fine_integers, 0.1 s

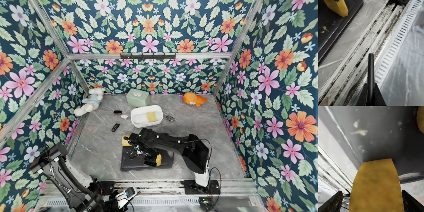R 139 -43 94, -6 -23 -97, 96 -27 0, 87. L -58 85 92, 33 -58 -74, -87 -50 1, 9. Camera -112 -63 889, 63 0 -78, -1 -100 -1
13865,-4348,9364,23759,18028,-2844,8701,-5759,8513,9152,22831,-13141,8715,925

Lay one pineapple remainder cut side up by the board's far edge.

14079,-4791,7860,23253,17805,-3615,8736,-5760,8513,9152,22829,-13127,8718,52
